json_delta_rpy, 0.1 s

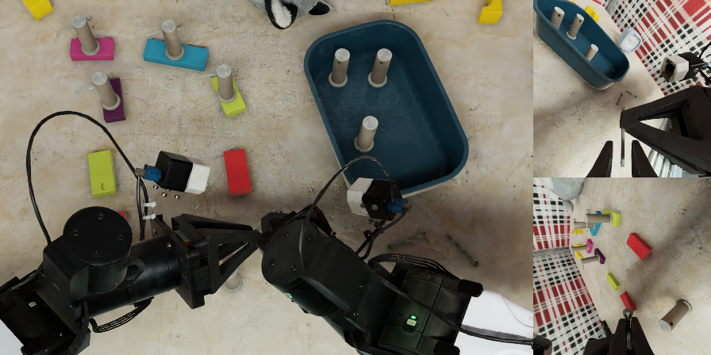R 215 -5 146, 64 43 -64, -49 -41 -77, 3. L 202 25 140, 38 -87 -32, -59 -49 64, 15. Camera -2 0 853, 36 0 -93, 0 -100 0

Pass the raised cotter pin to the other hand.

{"right": {"grip": 0.00}, "left": {"grip": 0.00}}
